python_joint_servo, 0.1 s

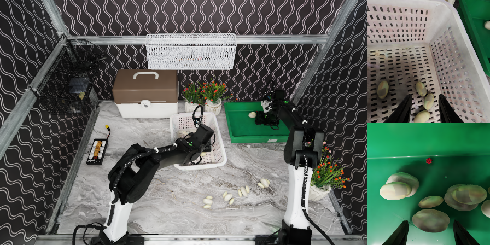R joints -7 142 120 -42 -5 -4, 581 -357 23, 44 4 -90, -1 -100 -5, 59. L joints -44 117 78 -6 -17 -36, 420 -27 78, 69 -25 -68, -11 -96 24, 37. Camera -124 56 884, 63 0 -78, 0 -100 0
right.servo_j([-0.114, 2.485, 2.099, -0.733, -0.082, -0.074])
right.gripper.move(0.059)
left.servo_j([-0.766, 2.041, 1.354, -0.098, -0.297, -0.623])
left.gripper.move(0.037)

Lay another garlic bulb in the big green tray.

right.servo_j([-0.098, 2.270, 1.978, -0.839, -0.064, -0.039])
right.gripper.move(0.060)
left.servo_j([-0.746, 1.958, 1.263, 0.083, -0.289, -0.786])
left.gripper.move(0.038)
